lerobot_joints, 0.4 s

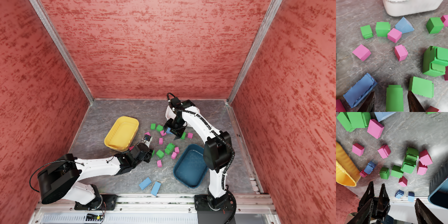R joints 27 111 102 -76 -22 56, 314 -77 166, -10 35 -93, -48 -84 -26, 61. L joints -52 85 34 8 -21 -19, 270 48 83, 70 -33 -64, -42 -91 0, 46. Camera -114 -64 906, 63 0 -78, 0 -100 0
{"right_j1.pos": 26.7, "right_j2.pos": 111.0, "right_j3.pos": 101.8, "right_j4.pos": -76.5, "right_j5.pos": -21.8, "right_j6.pos": 55.5, "right_grip.pos": 64, "left_j1.pos": -52.4, "left_j2.pos": 85.2, "left_j3.pos": 34.3, "left_j4.pos": 8.3, "left_j5.pos": -21.0, "left_j6.pos": -18.9, "left_grip.pos": 48}

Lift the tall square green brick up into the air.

{"right_j1.pos": 23.9, "right_j2.pos": 109.6, "right_j3.pos": 108.6, "right_j4.pos": -82.6, "right_j5.pos": -32.4, "right_j6.pos": 44.8, "right_grip.pos": 65, "left_j1.pos": -53.4, "left_j2.pos": 87.0, "left_j3.pos": 31.7, "left_j4.pos": 13.7, "left_j5.pos": -21.1, "left_j6.pos": -18.8, "left_grip.pos": 47}
